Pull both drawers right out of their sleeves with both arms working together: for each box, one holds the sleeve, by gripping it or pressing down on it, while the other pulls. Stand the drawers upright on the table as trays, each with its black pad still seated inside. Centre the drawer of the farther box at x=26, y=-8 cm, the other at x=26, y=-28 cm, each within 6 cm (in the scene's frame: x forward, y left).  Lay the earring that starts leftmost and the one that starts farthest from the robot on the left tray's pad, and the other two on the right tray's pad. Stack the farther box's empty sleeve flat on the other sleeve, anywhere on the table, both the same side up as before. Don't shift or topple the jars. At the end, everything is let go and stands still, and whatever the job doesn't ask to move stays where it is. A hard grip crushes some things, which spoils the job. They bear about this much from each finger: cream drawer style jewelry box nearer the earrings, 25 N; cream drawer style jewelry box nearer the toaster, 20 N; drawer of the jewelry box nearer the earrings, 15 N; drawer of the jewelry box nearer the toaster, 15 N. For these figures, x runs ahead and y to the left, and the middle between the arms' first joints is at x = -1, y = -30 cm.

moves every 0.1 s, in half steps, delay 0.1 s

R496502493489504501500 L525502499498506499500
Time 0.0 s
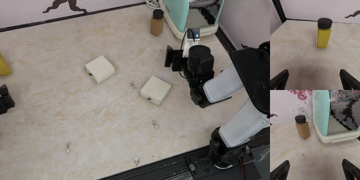C559 R541654388489528595599506510094 L384659344467539586593499537094

R491506487480508505500 L551502498496512501500
R490502485475510507500 L574504494494516500490
R491496487477512508500 L586502491493518502490
R498504487475514507500 L582502490493516502494
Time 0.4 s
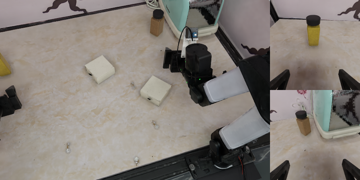C559 R540654386490535593599508508094 L393659345474540588596500529088

R499512483471516506500 L581506488491516502494
R497512480469516506500 L579508487491514502494
R497506482471516506500 L575510486491514502500
R497504480471518506500 L575510486491512502494
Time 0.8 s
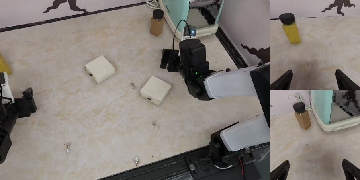C559 R538656383492547588599511503094 L409659344485543589599502516080

R498506479469518506500 L574510488489512501494
R498504477471518506500 L570508489491512502500
R499502475469520506500 L569506491491512502493
R498502472469520506500 L572500496493512502493
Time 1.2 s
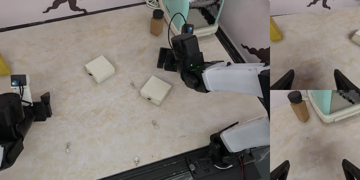C559 R536657381496560580599514495094 L423661342494547588600503504073

R495500474469520506500 L575494499496512501500
R498504472467520505500 L576488503496512499493
R498508470465520505500 L578490504496512499494
R497512468463518504500 L578494504494512500500
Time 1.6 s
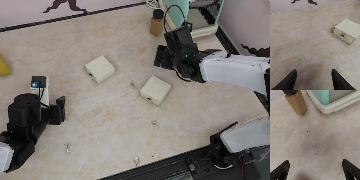C559 R534657378499571570598516486094 L437662341504551586600504493063

R495514465461516505500 L580500502493512502493
R492512464460516507500 L579504500491512502493
R490512464462516508500 L579504500491512502500
R488512463462516508500 L579504500493514502494
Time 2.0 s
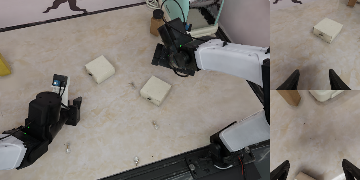C559 R533658375501582557596516475094 L452662340514553583598504481055

R488510461460514507500 L583504501493514502494
R488508461460514507500 L583504501493514502500
R488508461461514505500 L583502501493514502493
R489508459461516505500 L583502501493514502493
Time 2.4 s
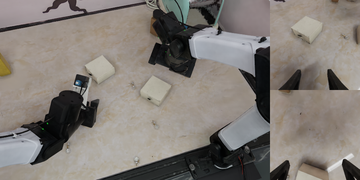C559 R530659371501591542593515467094 L466663340523557579595504470049

R489508459461516505500 L583502501491514502500
R489506459460516507500 L585504500491516504493
R489506457460514507500 L586506498491516504494
R491504458461514505500 L588508496491518504500
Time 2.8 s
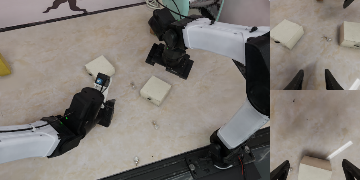C559 R527661368499596526590512459094 L481663340530559575592504461039

R491504458461514505500 L587510494489518503493
R494502463463514504500 L581510494489518501493
R495502465466514503500 L570508495491516502500
R499500468470512502500 L557508496491514502500
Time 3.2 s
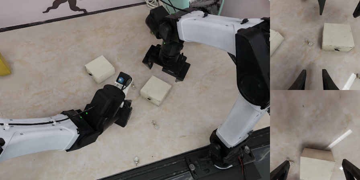C559 R524662364496599511588509453094 L494664339536562570587503451031

R502498471477510502500 L543506496493510502500
R504498472477510502500 L537506496493508502500
R503496476477510502500 L532506497496508501500
R500498477477510500500 L530506496496508501500
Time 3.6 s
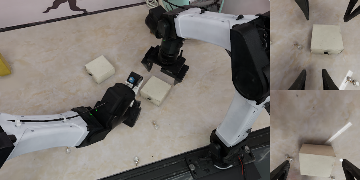C559 R523662361494600502586506449094 L501664339540564566585502447031

R500498477479508500500 L528504498496506501500
R502496478479508500500 L527502500496506501500
R502496478482508499500 L527500500498506501500
R504496480482508499500 L525502499498506501500
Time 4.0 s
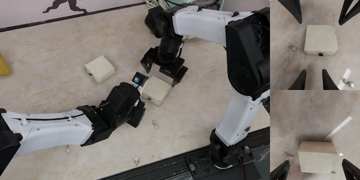C559 R522663360492600495584504446094 L504665338542565564583501445031

R504496480484506499500 L521504498498504501500
R505494483486506498500 L517504499
R508494486488504497500 L510502501
R508494488491504495500 L508502500
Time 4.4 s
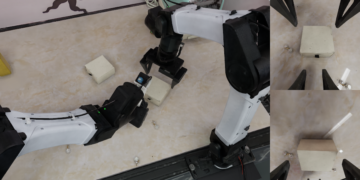C559 R522663359491599491583503445094 L506665338542565563583501443031

R509494490491504495500 L508500502
R509494490493504496500 L508500502
R509496492493504496500 L508500502
R507498492 L504502499
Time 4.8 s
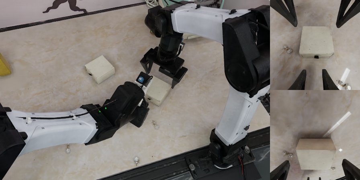C559 R522663358492599489583501444094 L507665338542565563582501443031

R504498495
hold
hold
hold
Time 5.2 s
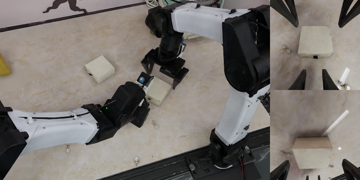C559 R523662357493599487582498443094 L507665338542566562582501443031

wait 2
R493508502 L510514509
R488514505 L516528517
R488514505 L516528517
R488522505 L514516517
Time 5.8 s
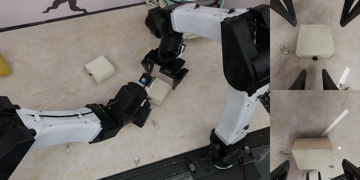C559 R523663357493599486582497442094 L508669339541567561582501443031

R490528505 L515500519
R491534504 L518492524506502495500
R492532498 L513492518506502495500
R495530496 L508496515
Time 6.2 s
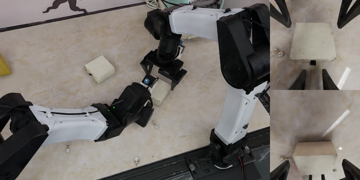C559 R522666359493599486581498442094 L511671341542567561582501443031

R495526496 L507496512
R495528494 L509494513
R495528494 L508494515
R495528494 L506494514
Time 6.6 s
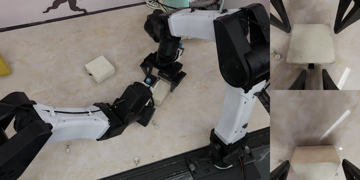C559 R522669359493599487581498441094 L512672341543567561581501442031

R495526494 L504496514
R495522494 L501496511
R495516494 L501496511
R495512494 L499494510
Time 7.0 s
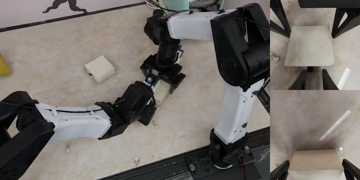C559 R522671359493599487581498441094 L513672342543567561581501442031

R496510493 L499494510
R496510491 L499494510
R496510491 L499494510
R498508493 L497494510
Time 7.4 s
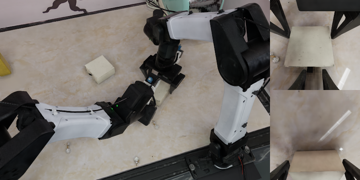C559 R522672359493599487581498442094 L513672342543567561581501441031

R499504498 L498496508
L498498506
hold
hold
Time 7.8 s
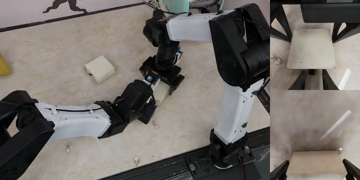C559 R521673358492599487582499442094 L513671343543566562581501442031

hold
R501500498500498500480 L500500500498500499476
R501500498500498500480 L498500499498500499476
R500500500500498500489 L498500499500500500489
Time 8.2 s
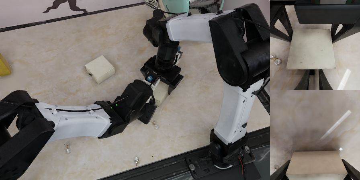C559 R521673358492599487582499442082 L513671343544566561581501441014

R500500500500498500495
R500500500500498500495
R500500500500498500495
R500476500500500500505 L499478498
R500454500 L499456498
R500454500 L487452480
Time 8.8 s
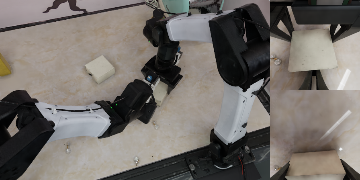C559 R522673358493599487582498442079 L513671343544566561581501441010

R501458498 L472454461
R501470498 L457464440
R502476501 L451472432
R507478506 L463476450
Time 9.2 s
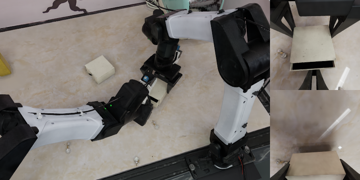C559 R520670357492598484582498442079 L509667338543567560581501441010

R508478509506500500500 L469478458
R505480510506500500500 L469482462503494497500
R504486509506498500500 L467486457
R504492509 L469490462
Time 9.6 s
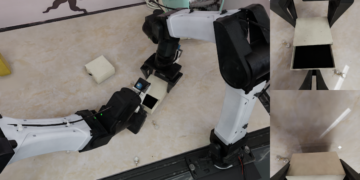C559 R521668357492598485582498443078 L505665332544566561580501440010

R504498509 L474492467
R501500504 L477490472
L476490474
L478488475
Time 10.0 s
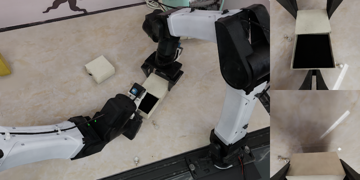C559 R521667358493599487583498444078 L502664328544566561580501441010

L478488477
L478488477
L479490477
L485492481
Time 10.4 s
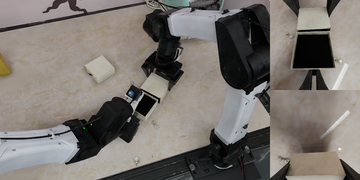C559 R522667358493599487582498443078 L500664326544566561581501441010

L488494484
L489494488
L489494488
L489494488
L489494488
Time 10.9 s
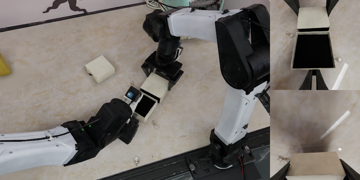C559 R521667358493599487582499443078 L499663325544566561581501441010

L492494491
L495496496
hold
L498504499
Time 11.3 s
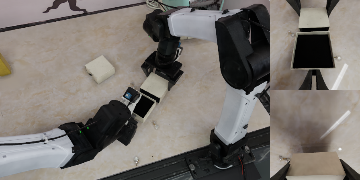C559 R521667358492599487582499443078 L498662324543565562582501442010

hold
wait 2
R517502490 L479502500500496500500
R535504481 L458504500500490500500
R540512478 L431504501500484500500
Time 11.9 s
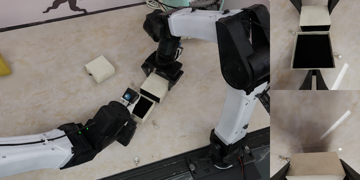C559 R522667358492599487582499443078 L497663323542566562582501443010

R535518481 L419498506501478498500
R522522488 L418496512502476499500
R512528493 L418500512502476499500
R507528498 L414504509501476498500
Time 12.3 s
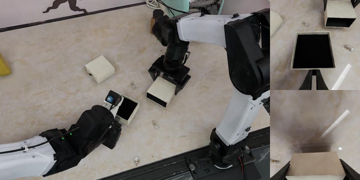C559 R527669354492599487582499442078 L485664322536566566587501450010

R504528501 L416506509501476498500
R504522501 L414504509501476498500
R504518499 L414506509502474499500
R503516497 L423508507500478500500
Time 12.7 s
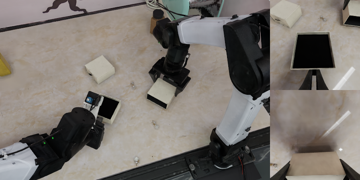C559 R527671355491599488582501443078 L471665322528566569592501461010

R504516495 L446518507500484500500
R506516493495500496500 L469524508500490500500
R507514492495500496516 L484534506
R506514493495500496516 L493538508
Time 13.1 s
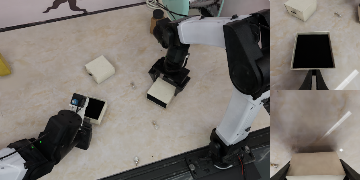C559 R527671355491599489582501443081 L463668322523567571595501468010

R504512495497500497511 L497526512
R503508497 L501508513
R502480499 L497502510
R502450501 L498504508
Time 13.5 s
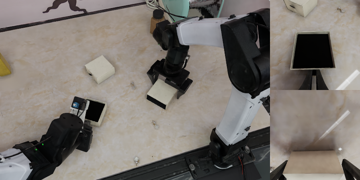C559 R528673354491599487582500443093 L463671322522566571595501469010

R492422506 L496504507502498499519
R482400511502502501500 L496506507500498500519
R481410507 L494506505500498500511
R464440508502508501500 L497504503
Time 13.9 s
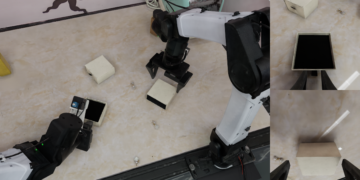C559 R526664357491599488582500443093 L462671323522566572595501470027

R444468507500510500500
R426480518499514502500
R417490528499516502500 L499490496
R416494532499520502500 L497478489
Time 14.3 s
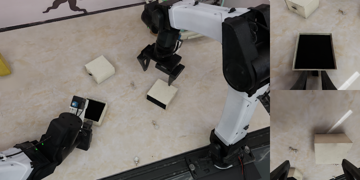C559 R518660360490599489581502441093 L462671323522565572595501470027

R421492527499518504500 L496470486
R419490527501518504500 L495456488
R419490529501518504500 L493454488499502502500
R426490524501518504500 L496458491
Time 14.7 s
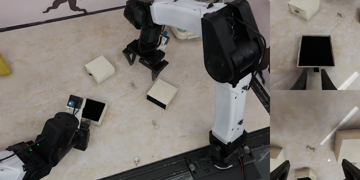C559 R505660366488599491577503436093 L461667322522565573595501470027

R424492524499518504500 L496466515498512501500
R422492523499518504500 L493480538497520503500
R434492520499516502500 L497488539497522503500
R430494517499514502500 L509492548499534502500
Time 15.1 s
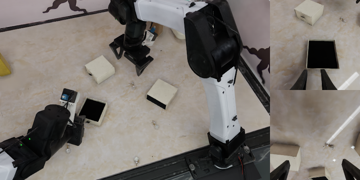C559 R493660372486599494572506431093 L457664325522566572596501470027

R428494519498516501500 L516488561502542499500
R444492515498514501500 L517480555505536497500
R444496513498514501500 L525474559507540496500
R445496509496514501500 L525472564507546496500
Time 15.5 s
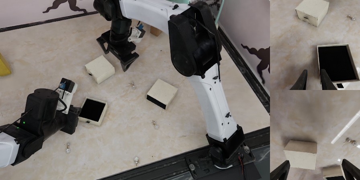C559 R483661377484599496569508428093 L454666333527569567592501461027

R435492517499514502500 L517478578507546496500
R435496515499512502500 L512478581507548496500
R461498499496510499500 L516480573507550496500
R483498493495508496500 L518480568506550495500
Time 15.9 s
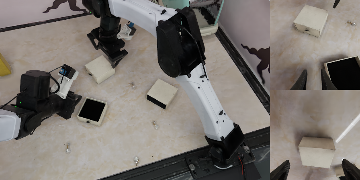C559 R473661381481598498565511425093 L452665346538568563586500448027

R499496487495506496500 L519484541506542495500
R499494489 L521488529501538496500
R496494491 L519492522501536496500
R496494493 L514492531499532498500
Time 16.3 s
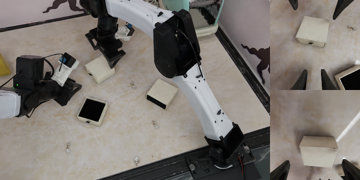C559 R473661381482598497563509423093 L452665355547566558577501436027

R495494494 L512492524499526498500
R495494496 L512492516499524498500
R494496498 L514492508499522496500
L512494510499520496500
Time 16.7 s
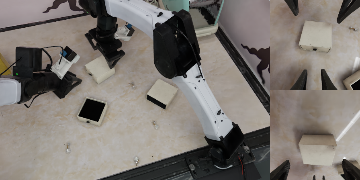C559 R472660380483598496563508422093 L451665361552566554571502430027

L511494512499520496500
L513492512499518496500
L513490512499518496500
L512490508499516496500
